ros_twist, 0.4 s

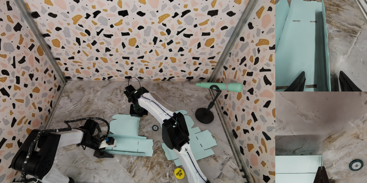R 401 -27 67, 12 -5 -99, -6 -100 4, 0. L 200 124 18, -12 -77 -63, -99 9 9, 55. Camera -74 -29 859, 65 2 -76, 2 -100 -1

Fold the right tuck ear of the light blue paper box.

right_twist: {linear: {x: 0.003, y: -0.005, z: 0.001}, angular: {x: 0.00, y: -0.02, z: -0.02}}
right_gripper: {position: 0.026}
left_twist: {linear: {x: 0.000, y: 0.001, z: 0.000}, angular: {x: 0.00, y: 0.00, z: 0.00}}
left_gripper: {position: 0.056}
